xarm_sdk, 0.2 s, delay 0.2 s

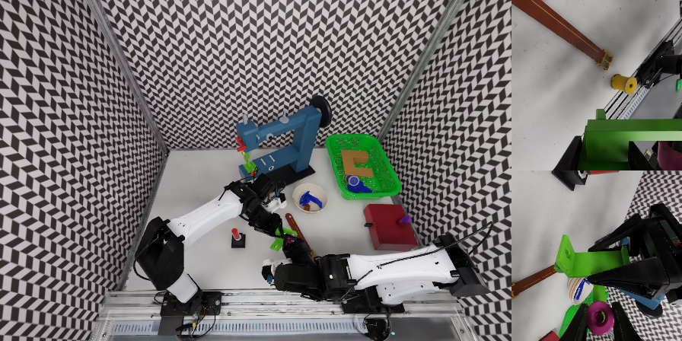R 144 -25 197, 82 23 -52, 43 37 83, 26. L 184 10 161, -21 -54 -82, -51 -66 56, 36. Camera -120 72 884, 63 1 -78, -1 -100 -2
right.set_servo_cartesian([143.6, -24.9, 197.3, 122.3, 11.6, 113.0])
right.set_gripper_position(243)
left.set_servo_cartesian([183.6, 10.1, 160.7, 145.7, -7.7, -32.4])
left.set_gripper_position(335)

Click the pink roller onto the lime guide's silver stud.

right.set_servo_cartesian([156.4, -40.8, 194.0, 122.2, 14.9, 110.8])
right.set_gripper_position(0)
left.set_servo_cartesian([180.5, 10.8, 160.8, 145.1, -6.6, -32.9])
left.set_gripper_position(0)
